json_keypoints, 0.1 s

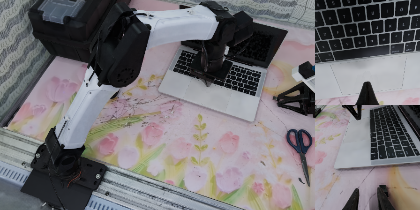R 376 -211 32, -5 86 -50, 98 -5 -19, 30. L 358 9 49, 4 -4 -100, -18 -98 3, 0. Camera -135 -19 699, 49 20 -85, 33 -94 -3
{"right": {"points": [381.9, -314.5, 92.4, 351.2, -209.7, 36.7, 400.5, -212.3, 27.2]}, "left": {"points": [353.2, 14.5, 169.2, 356.4, -0.4, 49.8, 360.0, 19.2, 49.1]}}

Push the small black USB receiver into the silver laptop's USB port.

{"right": {"points": [392.8, -326.2, 103.0, 370.5, -226.6, 35.1, 420.6, -228.8, 34.0]}, "left": {"points": [358.6, 2.6, 144.2, 361.8, -11.7, 24.7, 365.3, 8.0, 24.1]}}
